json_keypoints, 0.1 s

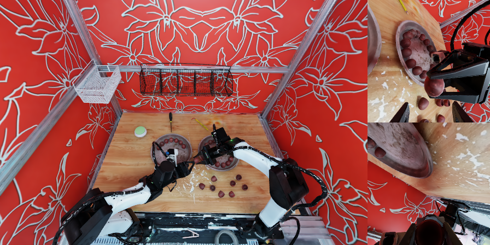R 288 -11 130, -7 79 -61, -79 -42 -45, 29. L 258 28 139, 61 -72 -33, -20 -54 82, 51. Camera -92 60 861, 66 0 -75, 1 -100 1
{"right": {"points": [296.8, -105.7, 204.0, 307.4, -1.0, 141.3, 268.5, -21.9, 119.3]}, "left": {"points": [184.2, 114.9, 178.4, 250.6, 9.2, 168.7, 264.6, 47.6, 110.1]}}

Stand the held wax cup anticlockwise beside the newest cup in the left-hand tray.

{"right": {"points": [296.0, -106.5, 202.8, 304.3, -2.8, 139.1, 270.3, -21.0, 119.7]}, "left": {"points": [183.9, 115.4, 181.9, 250.1, 9.3, 174.7, 265.4, 47.5, 115.2]}}
